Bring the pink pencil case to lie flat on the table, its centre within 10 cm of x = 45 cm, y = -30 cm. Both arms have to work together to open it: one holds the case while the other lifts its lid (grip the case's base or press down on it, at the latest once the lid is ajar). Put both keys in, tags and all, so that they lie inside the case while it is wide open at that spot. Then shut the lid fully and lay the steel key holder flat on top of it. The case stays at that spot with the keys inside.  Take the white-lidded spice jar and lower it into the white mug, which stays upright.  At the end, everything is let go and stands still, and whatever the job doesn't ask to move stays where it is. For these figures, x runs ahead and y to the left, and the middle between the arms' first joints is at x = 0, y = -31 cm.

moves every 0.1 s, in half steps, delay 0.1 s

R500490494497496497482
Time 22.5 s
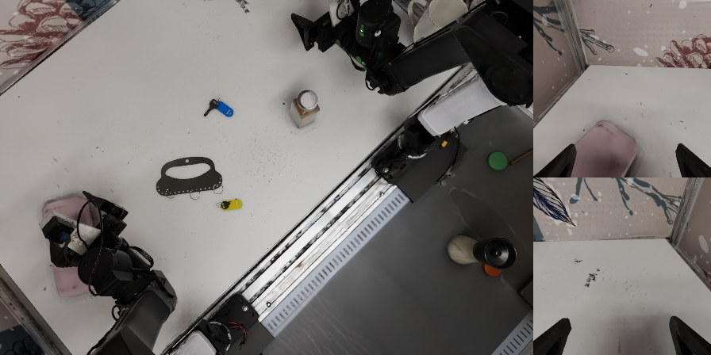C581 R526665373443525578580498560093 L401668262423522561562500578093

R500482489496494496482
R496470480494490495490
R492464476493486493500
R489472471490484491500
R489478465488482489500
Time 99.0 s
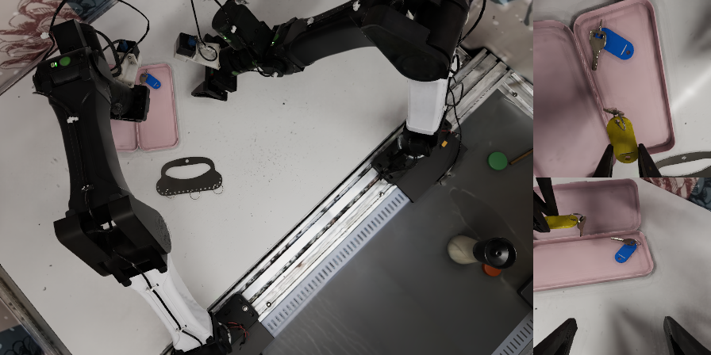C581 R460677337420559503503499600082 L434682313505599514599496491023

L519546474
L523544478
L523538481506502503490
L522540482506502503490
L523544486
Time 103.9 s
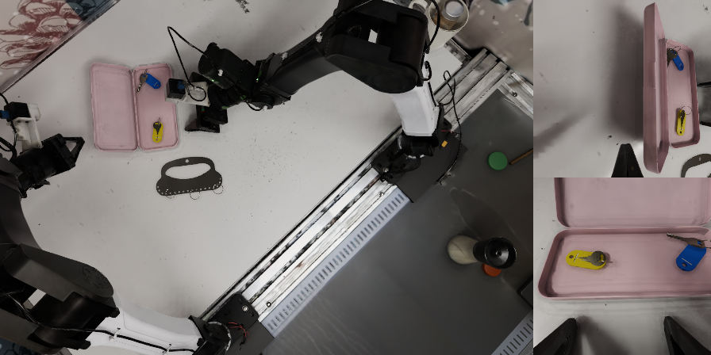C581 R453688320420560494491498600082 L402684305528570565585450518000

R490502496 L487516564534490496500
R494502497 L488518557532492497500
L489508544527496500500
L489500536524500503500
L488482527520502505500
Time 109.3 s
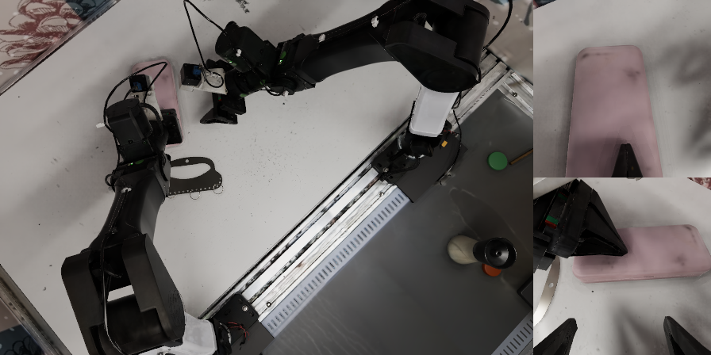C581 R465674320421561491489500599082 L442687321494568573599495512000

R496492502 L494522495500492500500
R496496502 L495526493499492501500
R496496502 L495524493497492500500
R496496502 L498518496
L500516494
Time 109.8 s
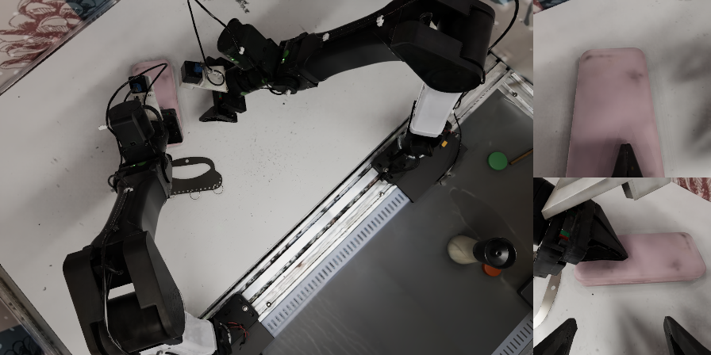C581 R464673321420559491489499599082 L441687321492566574599495515000

L500516492
L501516490493500499500
L501516490493500499500
L501516490493500499500
L501516490493500499500
L501516490493500499500
L501516490493500499500
L501514490493500499500
R510502534501508499500 L500486497
R518502566501516499500 L500458503
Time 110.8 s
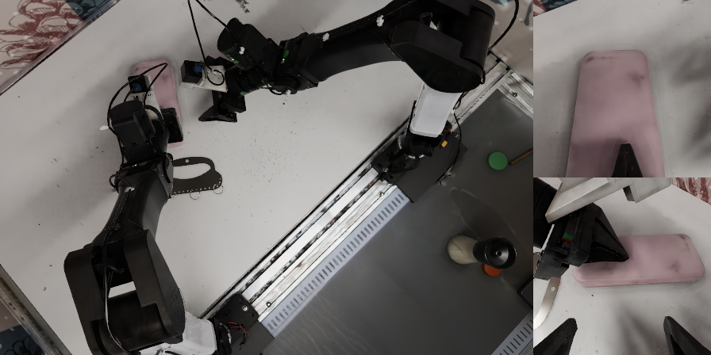C581 R464673321420559492489499599082 L441687322491566575599495516000

R531502605500526497500 L500424503
R539502626500532497500 L501392501
R536502609499528499500 L511390483499476499500
R529500584499520499500 L517388472501454501500
R517500543499510499500 L521400471503430500536
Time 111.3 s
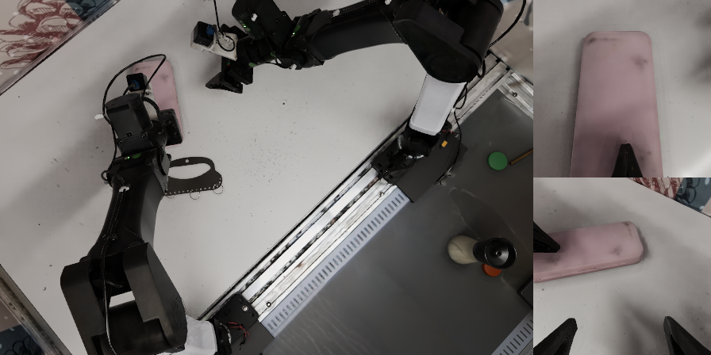C581 R471673343420559507508498600082 L443685315488577562597496524000

R508500518 L518422465501412499536
L504442463498404496524
L493444466503402494500
L489448471505404494500
L494464468505406491500
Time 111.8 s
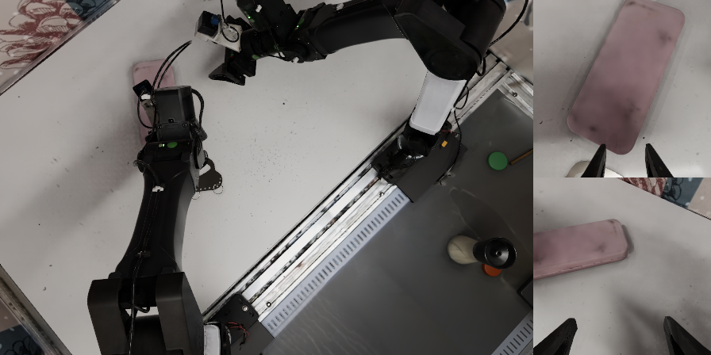C581 R471673345420559509509498600082 L448681305463584540574501567036

L503478462502408489500
L508480459502408486500
L511480456504402484500
R497496500 L513484453505398483500
R497496500 L518488448506398481500
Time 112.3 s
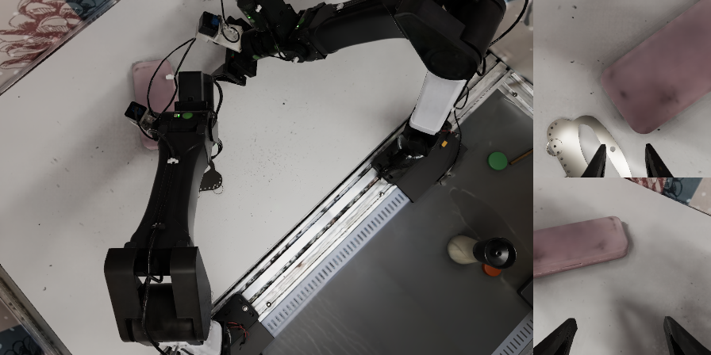C581 R472674345420560508510499600082 L451684295456589511528502596036

R497496500 L522492447508400480500
R497496500 L520486464509428484500
R497498500 L515478484511454488500
L510474501511474494500
L507472510511486494500
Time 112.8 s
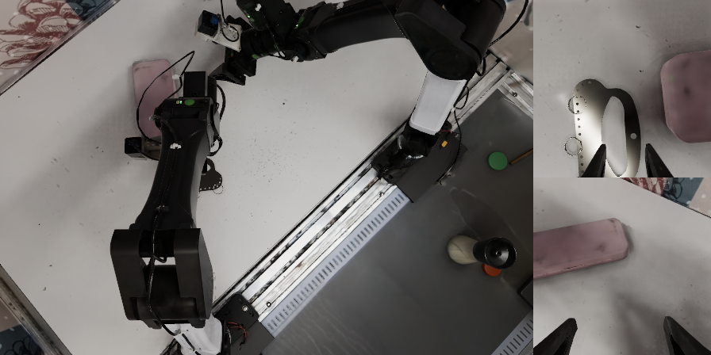C581 R471673345420559508509499600082 L454686286460591493488502599036

L505472515511492497500
L503474514510494495500
L503476514508496497500
L502482507507498498500
L503488503
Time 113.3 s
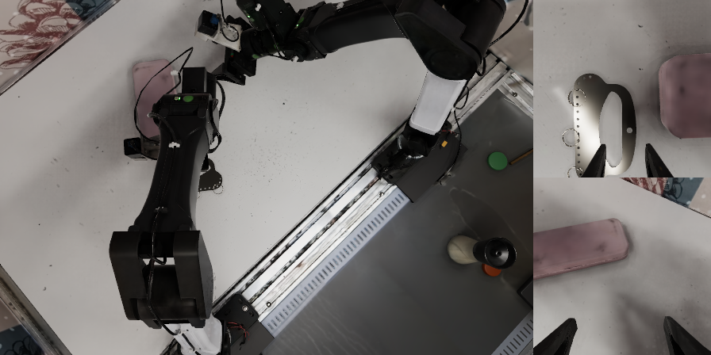C581 R471673345420559508509499600082 L455685288461592494484499599036

L500490500
L499490501
L499490501
L500492500
L500496500
hold
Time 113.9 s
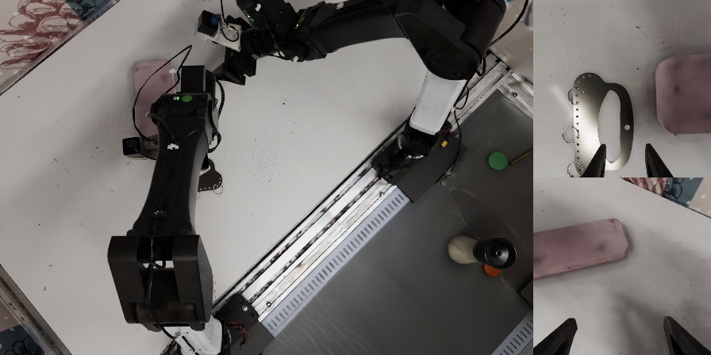C581 R471673345420559508509499600082 L455683289462592496484497599036

L499504499
L499504499
L499504499
L499504499
L499504499
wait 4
L504524504
L507546507
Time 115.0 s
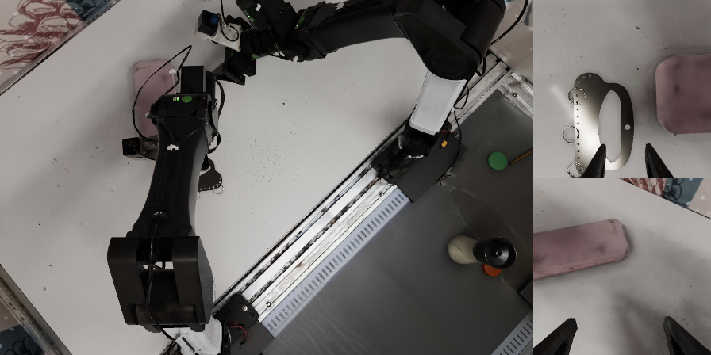C581 R471673345420559508509499600082 L455684288462592496484497599036

L506556508
L506558508
L506554508
L506550505
L506546505
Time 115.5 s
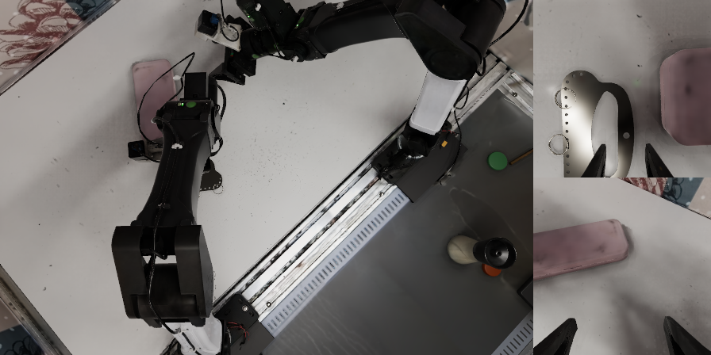C581 R471673345420559508509499600082 L455690289462592497484497599036

L506544503
L506546503
L506546500
L506538500
L506530500
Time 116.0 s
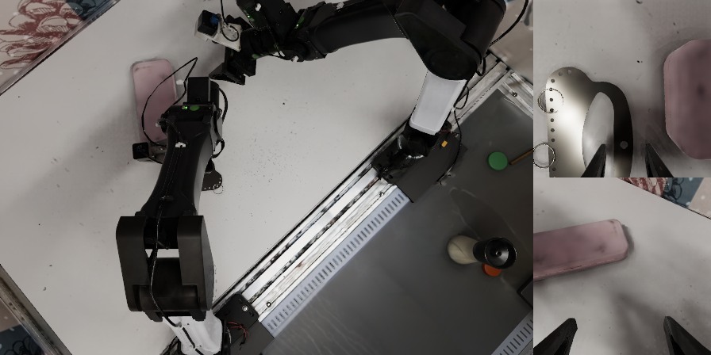C581 R471673345420559508509499600082 L455695289462592498484496599036

L504522501
L506520500
L504520498
L506520497
L504518498
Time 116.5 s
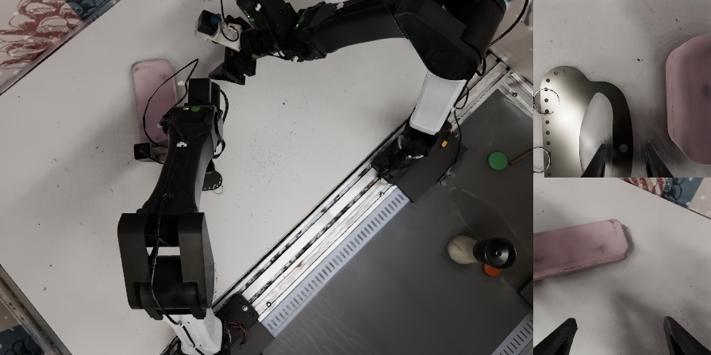C581 R471673345420559508509499600082 L455696290461592498485496599036

L504516498
L504516498
L504516498
L504516498496500496471
L504516498496500496471
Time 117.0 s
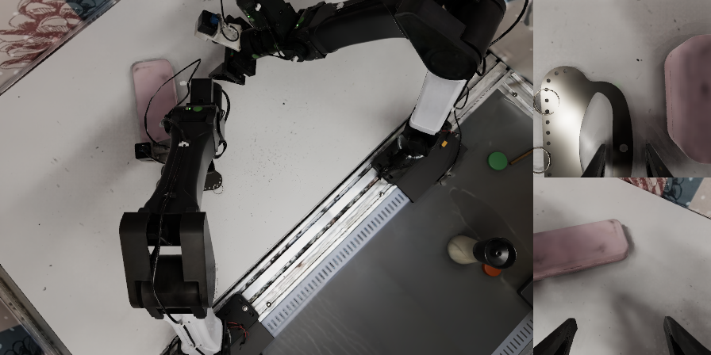C581 R471673345420559508509499600082 L455696289460592497485497599022

L504516498497500494486
L504516498498500496490
L503516500498500496490
L504516498498500496490
L504516498
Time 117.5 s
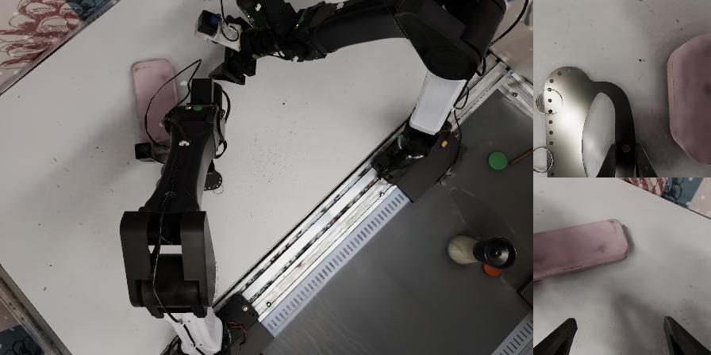C581 R471673345420559508509499600082 L455696289460591496485497599018

L504516498
L504516498
L504516498
L504516498
L504516498
L503490500
L499462501
L500430503
L499398504
L493382510501508499490
L489376515500514500490
L483394530500544500490
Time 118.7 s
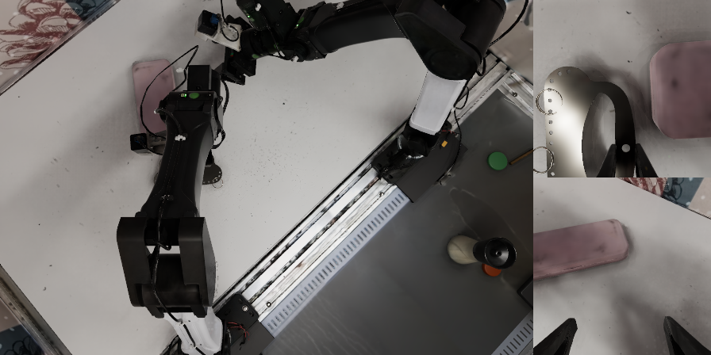C581 R471673345420559508509499600082 L456684294462592498489498599018

L476414544500570500490
L470438551500590500490
L466446567503598500490
L468448579508604500490
L471446588511608500490
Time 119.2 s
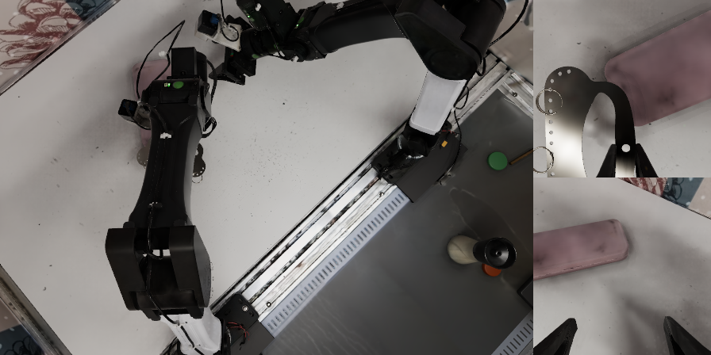C581 R471673345420559508509499600082 L452682301466594507532504594018

L472448593514610499490
L472448599517612499490
L473456603518612501490
L475468602516612501490
L480484593514602502490
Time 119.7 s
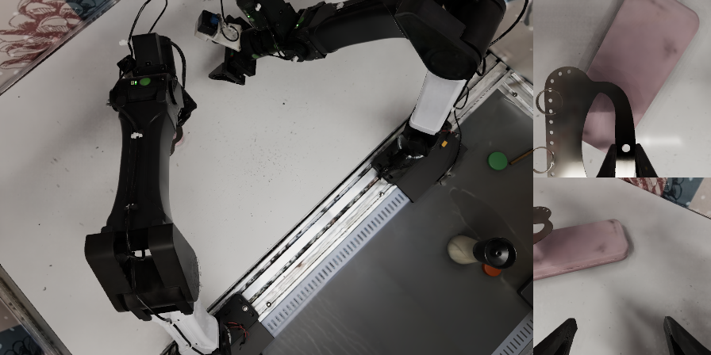C581 R471673345420559508509499600082 L447680315483595525582499558018

L483488587514590502490
L490478564516564504490
L492466547516540504490
L494456530516522504490
L491452527517512502490
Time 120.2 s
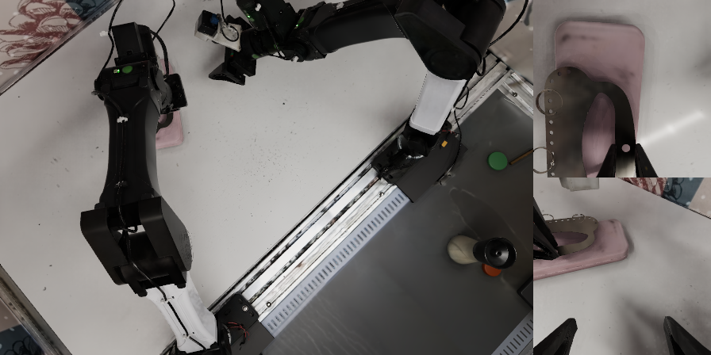C581 R471673345420559508509499600082 L446684323495596529597497525018

L488456525516508504490
L487458523516506504490
L488460522516504504490
L489466517514502502490
L495470514510500501490
